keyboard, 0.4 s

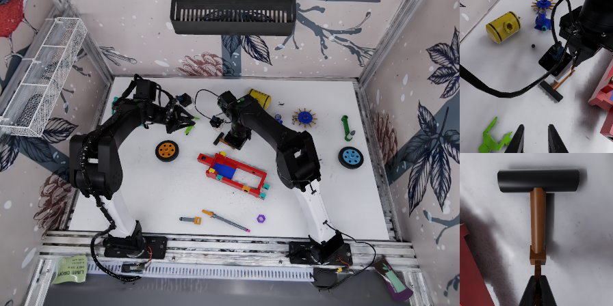R 18 865 478, -5 100 3, 53 0 85, 6. L -148 777 529, 78 59 22, 24 4 -97, 22. Camera 908, -1 89 45, 100 1 0

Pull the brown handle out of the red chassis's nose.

R> x6 L> x1
